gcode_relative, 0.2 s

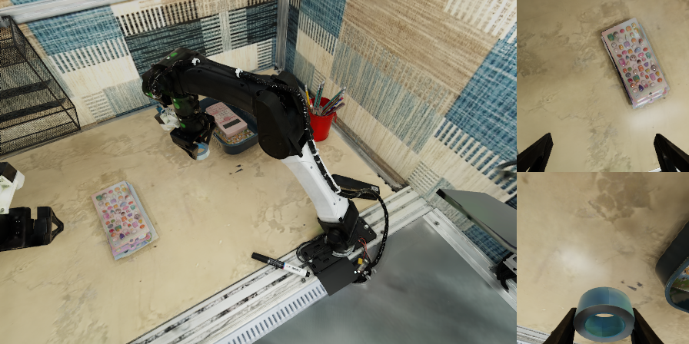R 369 -92 128, -2 -2 -100, 52 -86 1, 50. L 267 279 204, 38 -15 -91, -35 -94 1, 94. Camera -136 7 701, 51 -28 -81, -49 -87 0

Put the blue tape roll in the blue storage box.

T1 G91 G1 X9.1 Y-17.3 Z-2.3 A0.2 B-0.1 C-2.6 S9.4
